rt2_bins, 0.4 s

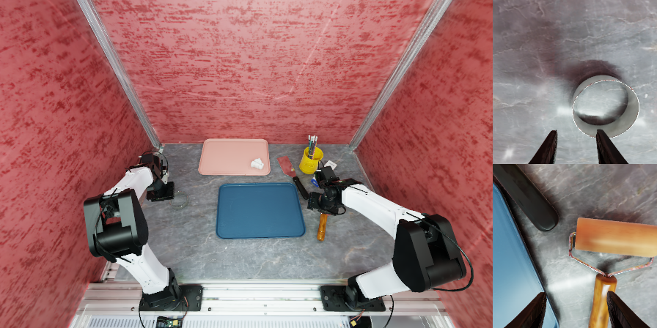R 308 -248 69, 22 -6 -97, -28 -96 -1, 56. L 355 398 64, 17 3 -99, 16 -99 0, 36. Camera -52 59 797, 63 -1 -77, 0 -100 1

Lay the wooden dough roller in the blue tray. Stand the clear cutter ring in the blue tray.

0 117 118 126 128 130 122 92 128 128 128 128 129 128 151
